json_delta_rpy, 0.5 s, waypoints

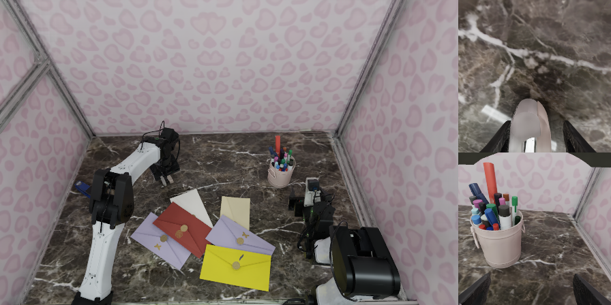R 368 -332 115, 97 -7 -24, -4 -99 9, 91. L 515 197 19, 22 14 -97, 52 -85 -1, 56. Camera -106 -57 917, 63 -1 -78, -2 -100 0

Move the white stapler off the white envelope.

{"right": {"position": {"x": 0.0, "y": 0.0, "z": 0.1}}, "left": {"position": {"x": -0.7, "y": 0.3, "z": -1.5}, "rotation": {"roll": 0.0, "pitch": 0.1, "yaw": 0.0}, "grip": 0.50}}
